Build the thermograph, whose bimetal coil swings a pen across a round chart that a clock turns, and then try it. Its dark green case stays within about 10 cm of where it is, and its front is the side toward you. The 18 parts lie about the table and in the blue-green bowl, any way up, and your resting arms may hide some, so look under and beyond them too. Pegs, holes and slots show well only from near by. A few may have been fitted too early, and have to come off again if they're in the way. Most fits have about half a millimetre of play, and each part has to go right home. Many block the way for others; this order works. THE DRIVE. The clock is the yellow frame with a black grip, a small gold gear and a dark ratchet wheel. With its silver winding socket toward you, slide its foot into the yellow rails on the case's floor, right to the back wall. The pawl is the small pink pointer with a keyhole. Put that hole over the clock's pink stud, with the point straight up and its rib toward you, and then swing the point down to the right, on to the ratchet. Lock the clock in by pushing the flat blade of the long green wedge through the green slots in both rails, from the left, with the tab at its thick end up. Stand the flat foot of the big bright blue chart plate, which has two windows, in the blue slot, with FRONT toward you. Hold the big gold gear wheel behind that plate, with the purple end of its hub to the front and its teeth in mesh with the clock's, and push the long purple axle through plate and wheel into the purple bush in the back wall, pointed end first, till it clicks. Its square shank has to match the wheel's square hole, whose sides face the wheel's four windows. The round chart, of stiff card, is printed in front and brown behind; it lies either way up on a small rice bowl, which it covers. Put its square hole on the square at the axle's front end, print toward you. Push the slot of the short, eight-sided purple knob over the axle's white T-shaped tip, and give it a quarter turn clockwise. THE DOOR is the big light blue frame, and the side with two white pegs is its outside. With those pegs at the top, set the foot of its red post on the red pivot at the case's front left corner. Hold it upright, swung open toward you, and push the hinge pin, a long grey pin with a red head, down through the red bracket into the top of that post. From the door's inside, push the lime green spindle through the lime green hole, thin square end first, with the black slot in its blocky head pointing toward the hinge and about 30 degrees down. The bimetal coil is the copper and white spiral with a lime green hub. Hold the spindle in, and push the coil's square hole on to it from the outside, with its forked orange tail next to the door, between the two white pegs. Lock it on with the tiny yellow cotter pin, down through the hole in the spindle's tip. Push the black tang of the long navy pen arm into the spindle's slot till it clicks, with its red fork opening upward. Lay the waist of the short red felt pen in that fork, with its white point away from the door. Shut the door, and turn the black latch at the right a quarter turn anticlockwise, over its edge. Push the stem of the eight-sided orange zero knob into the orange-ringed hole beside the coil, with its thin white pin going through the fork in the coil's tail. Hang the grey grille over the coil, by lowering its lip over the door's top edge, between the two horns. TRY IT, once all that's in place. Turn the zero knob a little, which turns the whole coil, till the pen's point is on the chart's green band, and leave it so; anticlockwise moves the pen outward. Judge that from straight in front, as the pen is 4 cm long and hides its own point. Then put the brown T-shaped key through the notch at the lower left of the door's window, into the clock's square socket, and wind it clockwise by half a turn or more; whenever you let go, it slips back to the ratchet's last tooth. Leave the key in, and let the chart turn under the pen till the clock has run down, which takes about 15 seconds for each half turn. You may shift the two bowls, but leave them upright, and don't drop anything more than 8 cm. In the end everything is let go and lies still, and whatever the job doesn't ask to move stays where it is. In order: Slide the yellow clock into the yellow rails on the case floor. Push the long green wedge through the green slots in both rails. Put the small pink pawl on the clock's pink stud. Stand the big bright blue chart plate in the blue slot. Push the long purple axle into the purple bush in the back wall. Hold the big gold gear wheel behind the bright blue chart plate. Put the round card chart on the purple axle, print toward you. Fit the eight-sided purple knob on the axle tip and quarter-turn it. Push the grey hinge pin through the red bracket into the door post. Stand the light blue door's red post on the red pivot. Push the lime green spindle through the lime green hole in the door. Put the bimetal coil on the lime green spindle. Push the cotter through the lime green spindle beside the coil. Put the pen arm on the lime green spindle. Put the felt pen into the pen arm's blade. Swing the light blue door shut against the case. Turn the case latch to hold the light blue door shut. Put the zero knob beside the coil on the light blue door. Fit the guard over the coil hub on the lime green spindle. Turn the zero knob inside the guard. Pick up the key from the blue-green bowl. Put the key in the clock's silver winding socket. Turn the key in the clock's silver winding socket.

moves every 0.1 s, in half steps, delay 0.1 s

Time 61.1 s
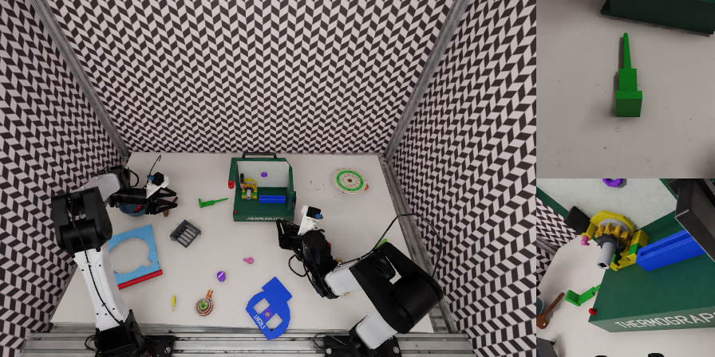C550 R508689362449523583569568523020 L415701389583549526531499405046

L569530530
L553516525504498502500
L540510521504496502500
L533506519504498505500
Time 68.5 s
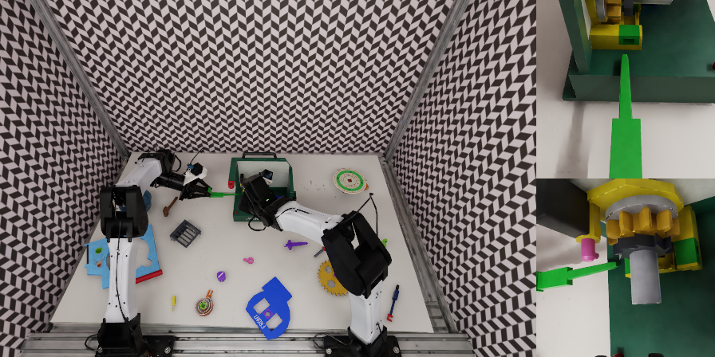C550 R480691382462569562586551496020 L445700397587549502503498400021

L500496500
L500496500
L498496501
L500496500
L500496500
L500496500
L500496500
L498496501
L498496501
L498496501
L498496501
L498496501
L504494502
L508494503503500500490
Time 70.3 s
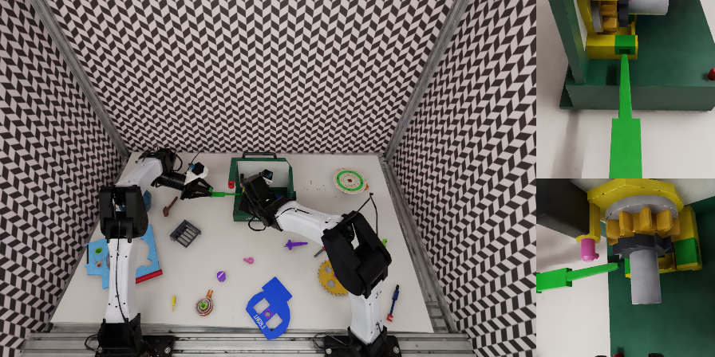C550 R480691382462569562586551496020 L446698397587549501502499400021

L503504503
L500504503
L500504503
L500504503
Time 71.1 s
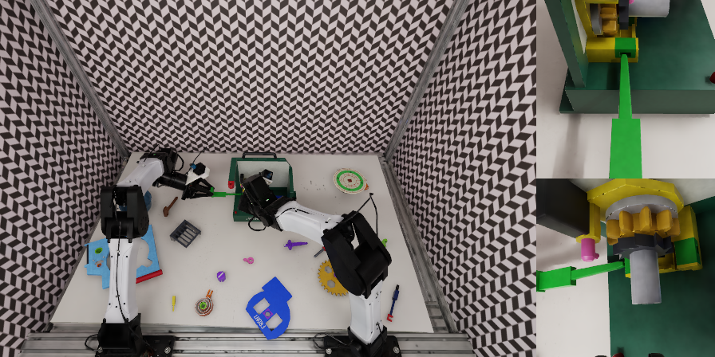C550 R480691382462569562586551496020 L447699397587549501502499400021

hold
L500502500
L502504499
L502504499
hold
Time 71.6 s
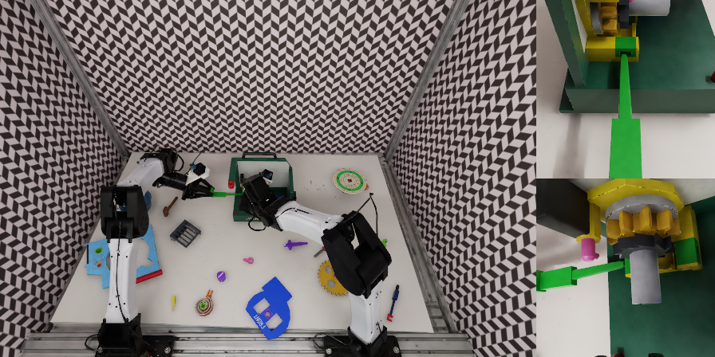C550 R480691382462569562586551496020 L447699397587549501502499400021

hold
hold
hold
L503500500500500500509
L506500500
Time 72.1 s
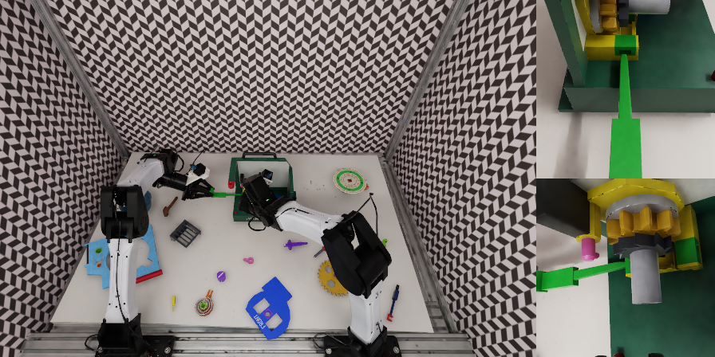C550 R480691382462569562586551496020 L447699397587549501502499400021

L506500500
hold
hold
hold
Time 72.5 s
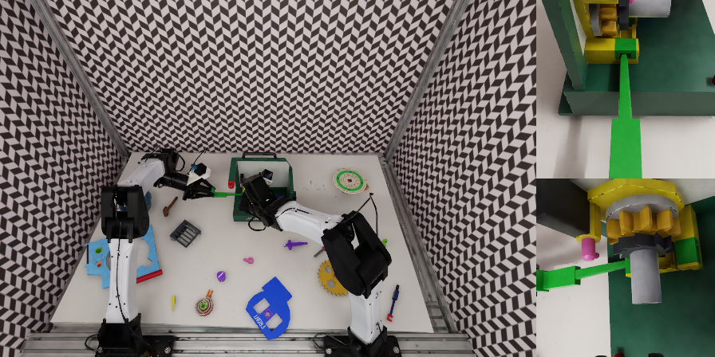C550 R480691382462569562586551496020 L448699397587549501502499400022

L501500502
L503500500
hold
L503500500
L504502502
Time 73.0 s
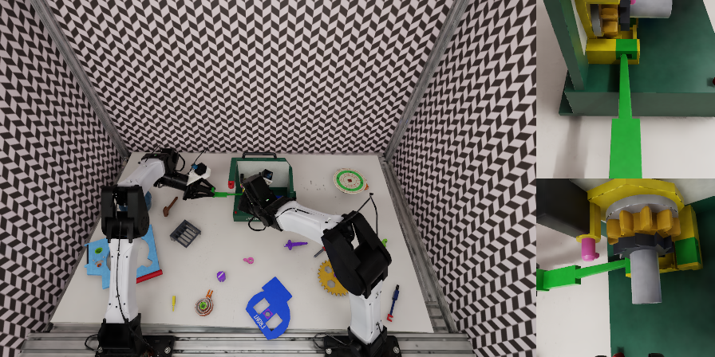C550 R480691382462569562586551496020 L448699397587549502502499400022

L504502502
L506502500
L510500499
L507502499
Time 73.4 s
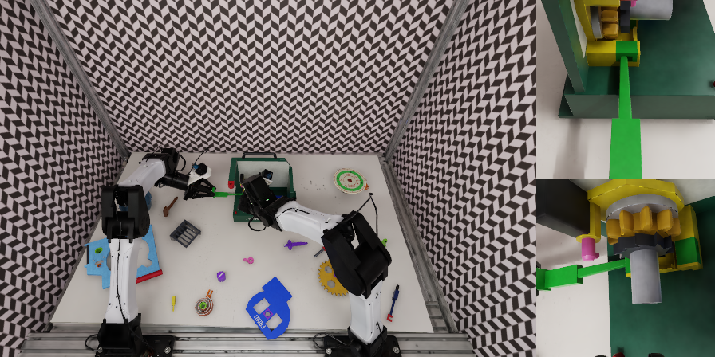C550 R480691382462569562586551496020 L449699397587549501502499400022

L504500499
hold
hold
hold
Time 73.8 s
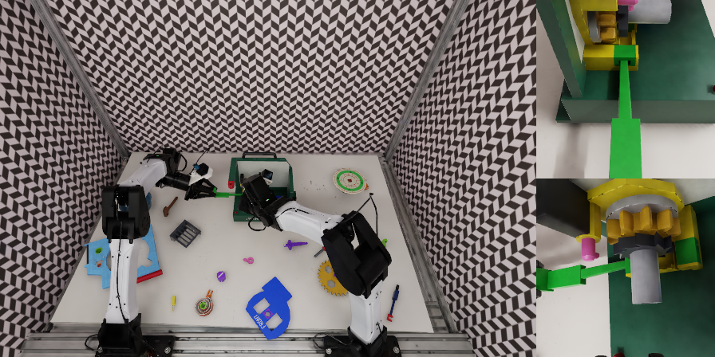C550 R480691382462569562586551496020 L450699397587549501502499400022

L508502501
L517502501
L517500501
L520500501
L518500503
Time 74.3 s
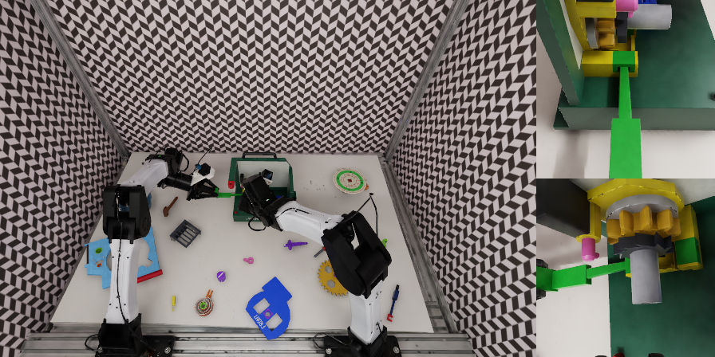C550 R480691382462569562586551496020 L452699397587549501502499400022

L514500504
L514502504
L517502504
L515502503
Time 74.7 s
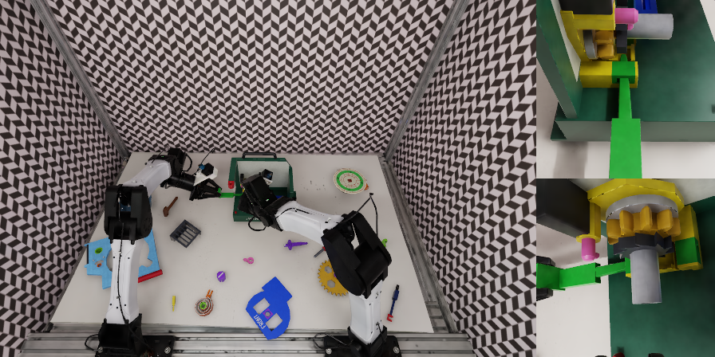C550 R480691382462569562586551496020 L454699397587549501502498400022

L511500504
L505500503
hold
hold
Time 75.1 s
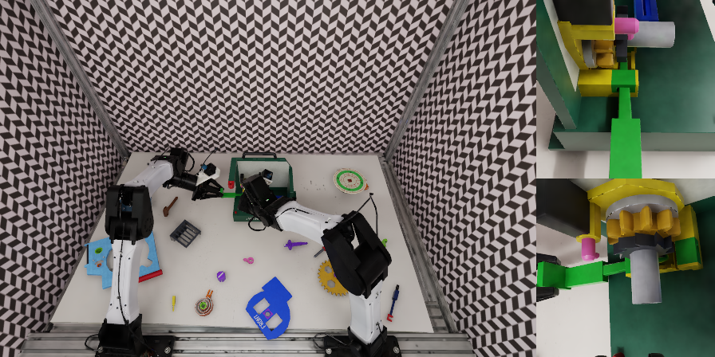C550 R480691382462569562586551496020 L456699397587549501502498400022

hold
L514498498503506495500
L529494496505510490500
L529494496503508492500
L527494498503508492500
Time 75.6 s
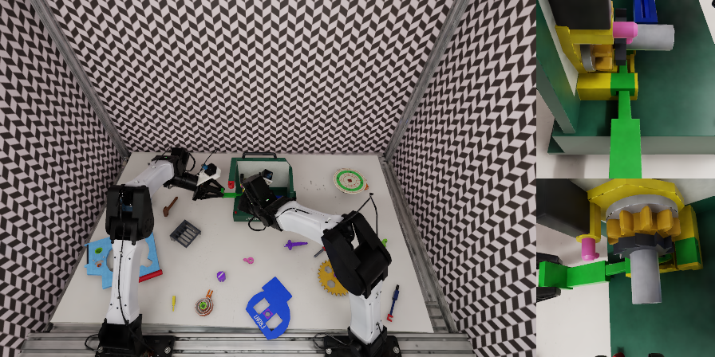C550 R480691382462569562586551496020 L457699397587549501501499400022

L524496497502506493500
L526494496500504494500
L526496496500502494500
L527496495500502494500
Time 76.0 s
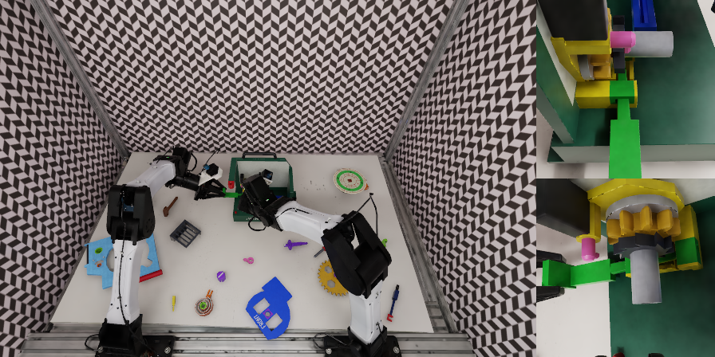C550 R480691382462569562586551496020 L458699397587549501501500400022

L530496495501504492500
L531498497501504492500
L536496495502506493500
L539496496502506493500
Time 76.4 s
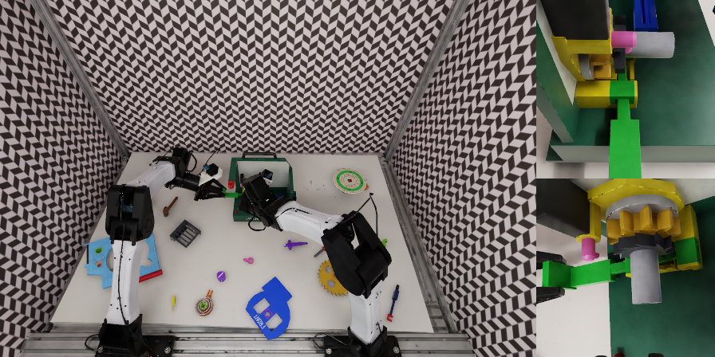C550 R480691382462569562586551496020 L458699396587548501502499400022

L541496496503508495500
L543494497503510495500
L546496498503510495500
L546496498503508495500
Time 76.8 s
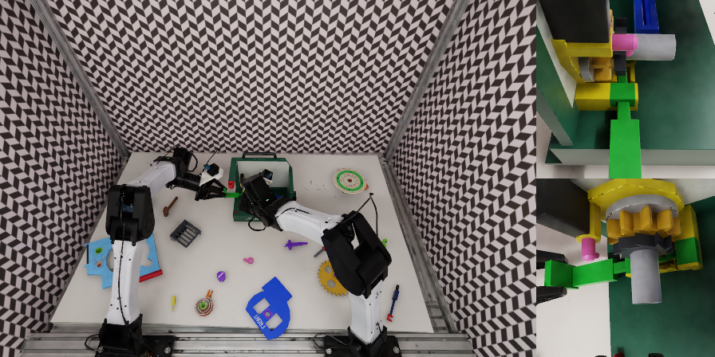C550 R480691382462569562586551496020 L459699396587549501502499400022

L546494495502508490500
L549492492502508490500
L550490491502510490500
L546490489501510489500
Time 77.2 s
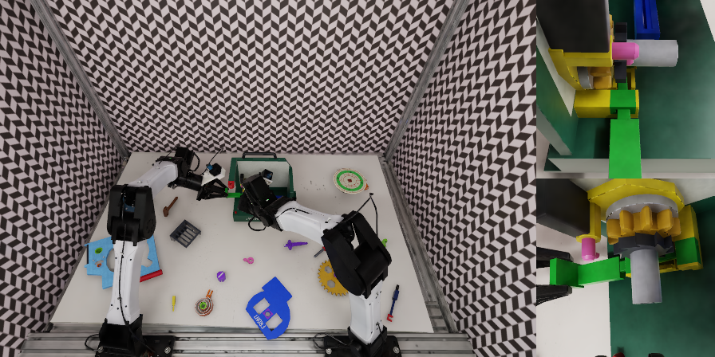C550 R480691382462569562586551496020 L461699397587549501501500400022

L532490491499508490500
L532490491499508490500
L525492492499506490500
L519494494499504493500
L515496495498502494500
L509498498
L504502499497500497500
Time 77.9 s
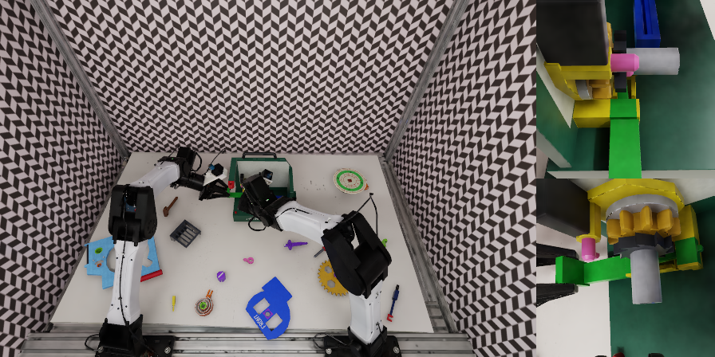C550 R480691382462569562586551496020 L462699397587549501501500400022

L500502500
L498502501
hold
hold
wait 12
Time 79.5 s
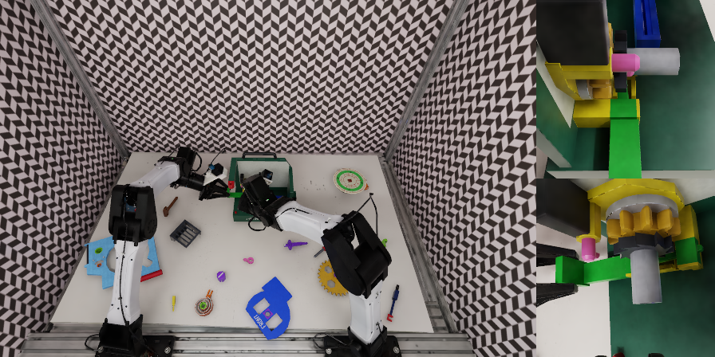C550 R480691382462569562586551496020 L462699397587549501501500400022

hold
hold
hold
hold
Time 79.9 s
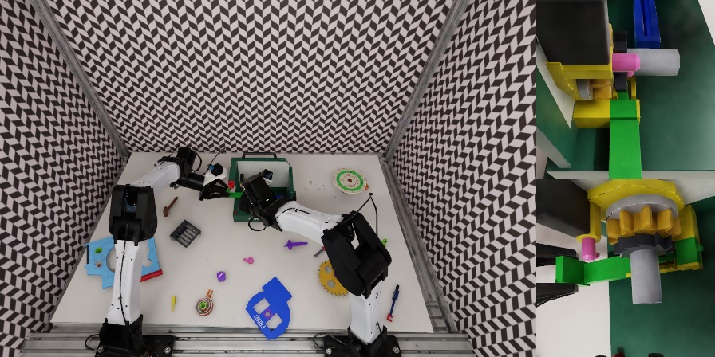C550 R480691382462569562586551496020 L462699397588548501501499400022

L501502502501500502514
L500502500501500502510
L498506501501498504505
L496512501499498508500
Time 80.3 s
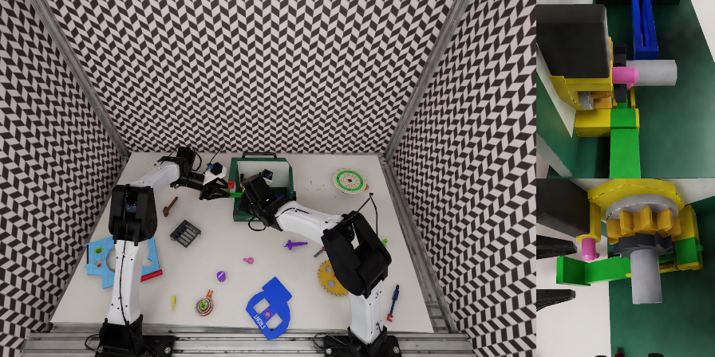C550 R480691382462569562586551496020 L463698397589545500500500400033

L494514500498498507500
L495514497497498508500
L494512500498498507500
L496512498498498507500
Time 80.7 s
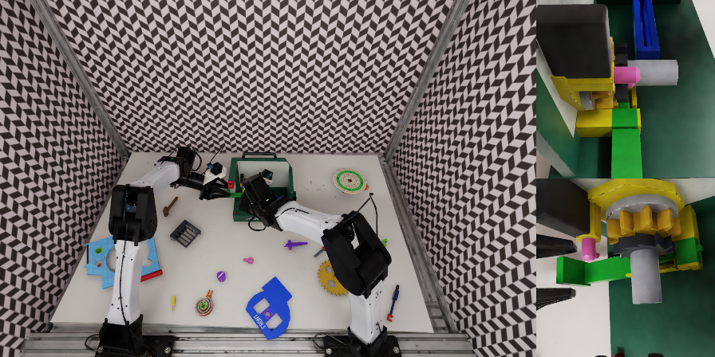C550 R480691382462569562586551496020 L463698397589546501501500400033

L496510498
L499506498
L499504498
hold
